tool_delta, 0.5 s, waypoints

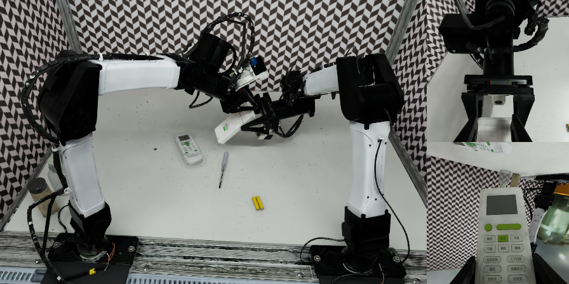R 83 545 724, -97 18 -17, 21 22 -95, 55. L 101 479 715, 75 58 32, 22 23 -95, 33. Camera 707, 0 66 75, 100 0 0

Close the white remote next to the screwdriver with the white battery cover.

R500500500500499500494 L471505510500497499499
